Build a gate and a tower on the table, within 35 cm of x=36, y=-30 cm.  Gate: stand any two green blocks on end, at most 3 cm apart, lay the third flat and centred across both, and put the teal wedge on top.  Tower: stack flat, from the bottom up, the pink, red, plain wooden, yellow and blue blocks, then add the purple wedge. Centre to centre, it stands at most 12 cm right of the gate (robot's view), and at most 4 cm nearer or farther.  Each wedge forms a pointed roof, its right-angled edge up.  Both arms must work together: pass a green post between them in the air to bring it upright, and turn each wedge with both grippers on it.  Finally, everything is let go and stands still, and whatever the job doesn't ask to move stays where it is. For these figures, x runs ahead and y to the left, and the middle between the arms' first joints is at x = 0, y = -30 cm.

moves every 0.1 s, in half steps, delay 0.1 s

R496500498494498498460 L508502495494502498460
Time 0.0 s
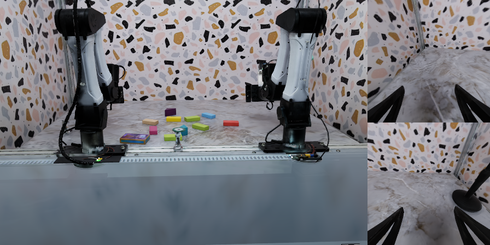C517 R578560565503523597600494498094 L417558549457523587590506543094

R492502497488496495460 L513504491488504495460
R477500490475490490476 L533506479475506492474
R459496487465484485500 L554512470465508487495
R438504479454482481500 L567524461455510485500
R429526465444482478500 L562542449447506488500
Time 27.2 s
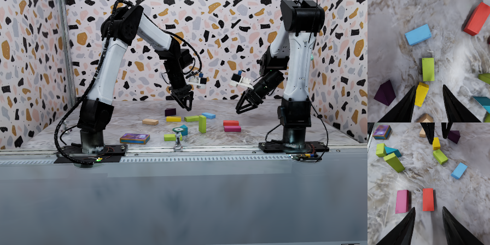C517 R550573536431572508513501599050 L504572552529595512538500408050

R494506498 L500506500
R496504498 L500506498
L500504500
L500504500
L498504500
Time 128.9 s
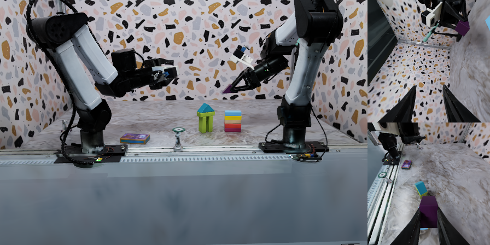C517 R541551522416554508509499600029 L493529523576486563521598497050

R510542473497490508490
R508540475494490506490
R504530476494492506490
R500526478494492506490
R500526476492494507490
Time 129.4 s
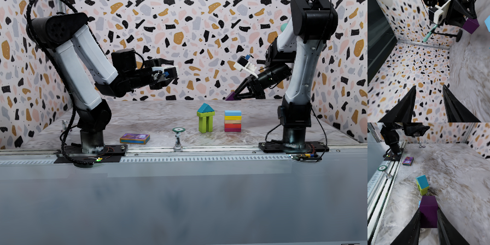C517 R544556521415552507506497600029 L493529523577486563521598496050

R500530478490496507490
R500528480490496507490
R499528482492496507490
R499528482492496507490
R499524482492496505490
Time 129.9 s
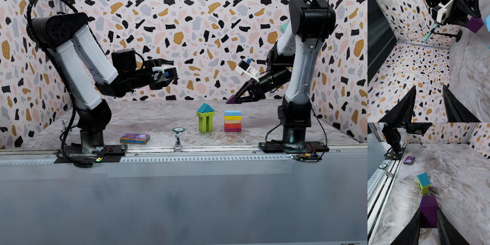C517 R544559520414550505505497600029 L493529523577486563521598496050

R499518482492496505490
R497512482492496505490
R497512482490498505490
R497512482490498505490
R497512482490498505490
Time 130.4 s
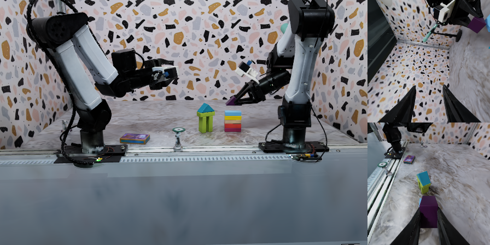C517 R544560520413549505504496600029 L493529523577486563521598496050

R499510484490498503490
R499506488492500503490
R499502490
R499500492
R500500496
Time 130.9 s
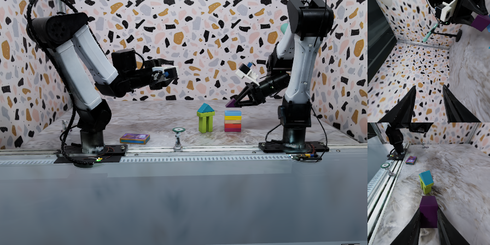C517 R544562518412548503503500600029 L493529523577486563521598496050

hold
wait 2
R500506500
R498512502
R498514502
R498516504
